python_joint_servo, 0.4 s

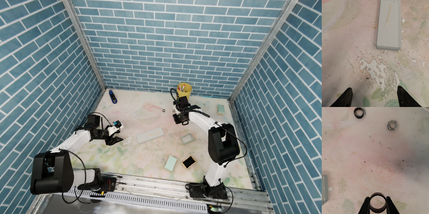R joints 21 105 77 -37 -1 -3, 406 -144 94, 40 16 -90, 41 -91 1, 22. L joints 7 73 38 -33 41 58, 260 227 89, 34 -61 -71, -86 -51 2, 60. Camera -122 -42 861, 64 2 -77, 5 -100 2
right.servo_j([0.361, 1.829, 1.349, -0.641, -0.009, -0.052])
right.gripper.move(0.022)
left.servo_j([0.129, 1.281, 0.657, -0.581, 0.709, 1.013])
left.gripper.move(0.060)

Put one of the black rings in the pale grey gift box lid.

right.servo_j([0.326, 1.670, 1.159, -0.711, -0.035, -0.127])
right.gripper.move(0.000)
